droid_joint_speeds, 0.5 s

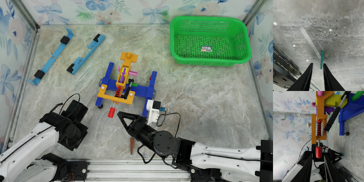R joints 74 78 27 46 22 88, 172 55 213, 61 78 -10, -1 -12 -99, 31. L joints -24 65 28 -54 0 -85, 124 250 28, -3 1 -100, 87 -49 -3, 28. Camera -2 0 844, 39 1 -92, 0 -100 -1

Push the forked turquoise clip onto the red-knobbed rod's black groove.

[0.00, 0.00, 0.00, 0.00, 0.00, 0.00, 0.66, 0.00, 0.07, -0.07, 0.14, 0.00, 0.00, 0.69]
